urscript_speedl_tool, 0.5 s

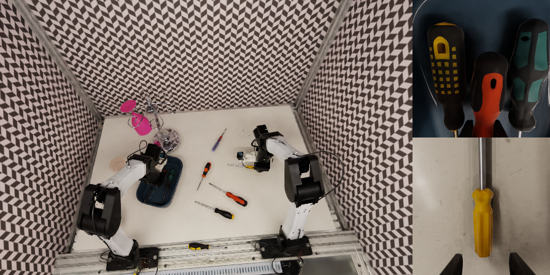R 230 958 462, 1 100 2, 18 -2 98, 42. L -248 952 384, 4 99 10, 96 -1 -28, 17. Camera 993, -2 84 55, 100 3 0

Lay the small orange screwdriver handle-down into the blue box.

speedl(in_tool([0.000, 0.000, 0.010, 0.00, 0.00, 0.00]), a=5) # right
rq_move(138) # right
speedl(in_tool([0.000, -0.001, 0.013, 0.01, 0.00, 0.00]), a=5) # left
rq_move(255) # left
